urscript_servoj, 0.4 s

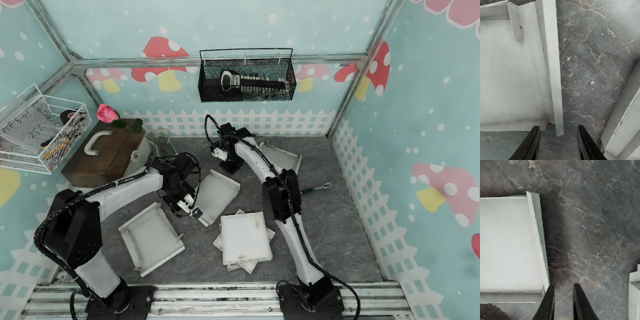R joints 30 142 137 -73 -4 -23, 455 -40 83, 14 15 -98, 79 -62 2, 17. L joints -29 104 76 -57 0 106, 303 136 71, 6 -5 -100, -71 70 -7, 34. Camera -53 -79 796, 62 0 -78, 0 -100 0
servoj([0.5158, 2.4838, 2.3846, -1.2734, -0.0652, -0.4098]) # right
rq_move(208) # right
servoj([-0.5116, 1.8186, 1.3224, -0.9950, 0.0072, 1.8483]) # left
rq_move(161) # left

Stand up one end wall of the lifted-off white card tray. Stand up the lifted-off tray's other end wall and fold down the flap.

servoj([0.5133, 2.4859, 2.3569, -1.2561, -0.0809, -0.4130]) # right
servoj([-0.5116, 1.8285, 1.3123, -0.9809, 0.0173, 1.8475]) # left
rq_move(160) # left
